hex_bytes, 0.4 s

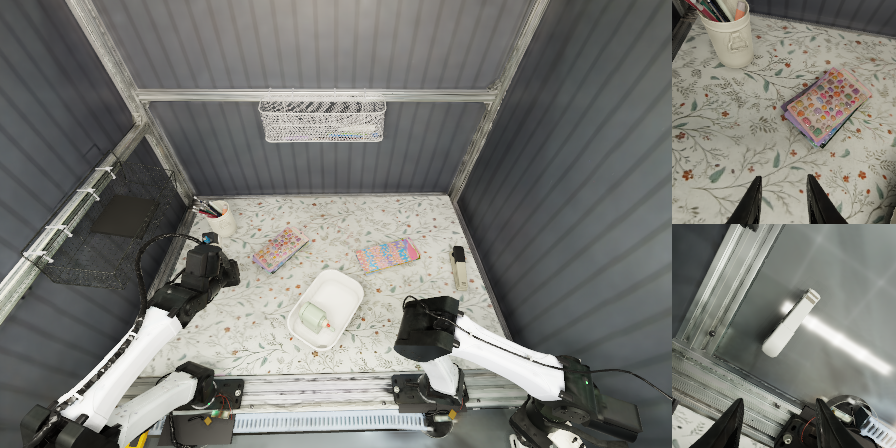R 424 751 31, 14 96 -25, -84 -2 -54, 52. L -310 692 414, -3 65 76, 99 -10 13, 29. Camera 876, 0 77 64, 100 0 0

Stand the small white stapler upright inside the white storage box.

8B47F592F6D68A9B42707800800800800800800AC7
